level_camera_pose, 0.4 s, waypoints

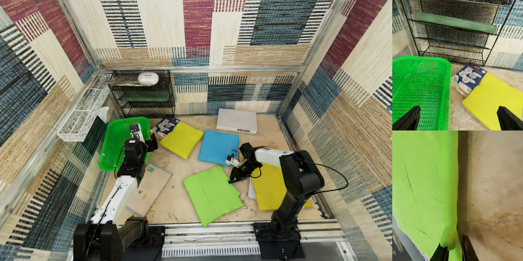R 185 864 351, -55 80 -25, 72 60 34, 17. L -260 644 491, -10 28 95, 99 -9 13, 91. Camera 890, -1 77 63, 100 1 0
R546716338445580475572560534017 L435661373490528595599491513091

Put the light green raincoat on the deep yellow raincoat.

R549688333440572464567569527000
